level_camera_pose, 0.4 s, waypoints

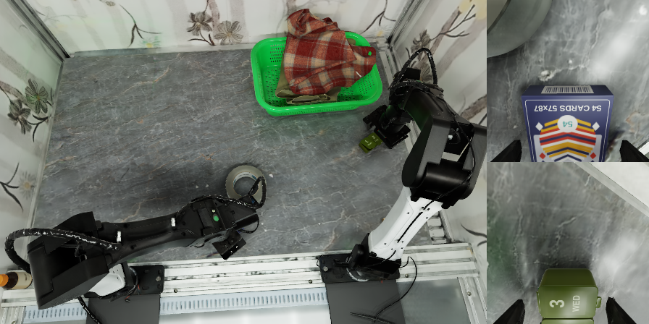R 404 839 407, 6 100 4, 57 0 -82, 69. L -61 840 117, 6 100 5, 63 0 -78, 85. Camera 865, -1 93 36, 100 1 0
R601710352506600504557500418069 L485710279506600505563500422085

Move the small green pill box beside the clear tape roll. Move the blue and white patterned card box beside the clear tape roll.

R601711352507600505557500418066 L486711280507600506562500422082
